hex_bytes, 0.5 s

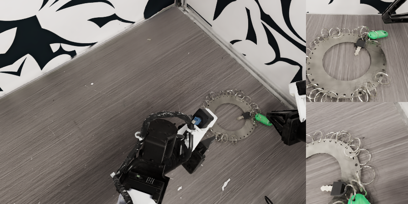R 305 700 368, -50 54 67, 86 31 40, 15. L 121 677 303, 72 40 56, 62 -2 -78, 31. Camera 753, 0 86 50, 100 0 0

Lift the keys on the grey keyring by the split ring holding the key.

7C37FC8867FA8077FDDA6800800800800800800AE2
